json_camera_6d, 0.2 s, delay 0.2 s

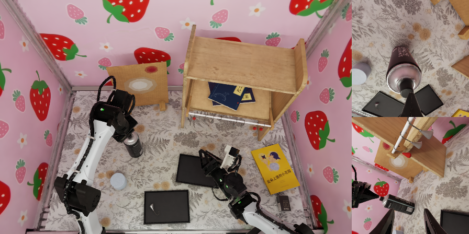R 114 146 936, -50 -70 51, 53 22 82, 44. L -193 61 950, 6 29 95, 68 -71 17, 0. Camera 1085, 0 -47 -88
{"right": {"position": [0.114, 0.146, 0.936], "rotation": [0.686, -0.680, -0.259, 0.530, 0.224, 0.818], "gripper": 0.044}, "left": {"position": [-0.193, 0.061, 0.950], "rotation": [-0.730, -0.640, 0.241, 0.681, -0.711, 0.175], "gripper": 0.000}}

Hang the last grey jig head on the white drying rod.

{"right": {"position": [0.063, 0.195, 0.953], "rotation": [0.344, -0.902, -0.260, 0.728, 0.081, 0.680], "gripper": 0.032}, "left": {"position": [-0.193, 0.061, 0.950], "rotation": [-0.730, -0.639, 0.242, 0.681, -0.712, 0.173], "gripper": 0.000}}
